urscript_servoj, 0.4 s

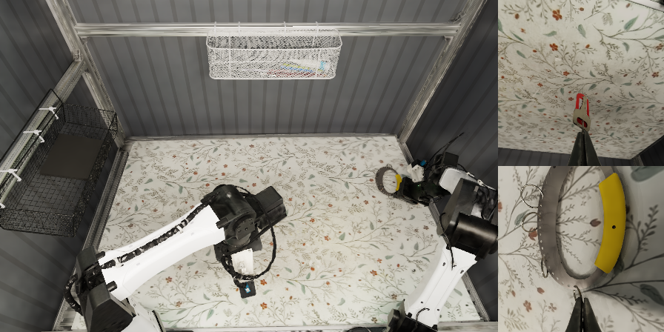R joints -28 123 86 -38 -24 -6, 436 -457 26, 40 26 -88, -24 -90 -37, 3. L joints -58 89 89 -86 -10 110, 173 89 203, 16 4 -99, -22 98 1, 2. Camera -121 56 884, 63 0 -77, -2 -100 -1
servoj([-0.4963, 2.1437, 1.5086, -0.6700, -0.4269, -0.1089]) # right
rq_move(247) # right
servoj([-1.0079, 1.5533, 1.5452, -1.5050, -0.1675, 1.9189]) # left
rq_move(251) # left

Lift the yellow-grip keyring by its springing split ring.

servoj([-0.3701, 1.9504, 1.2263, -0.3945, -0.2695, 0.2857]) # right
rq_move(255) # right
rq_move(255) # left
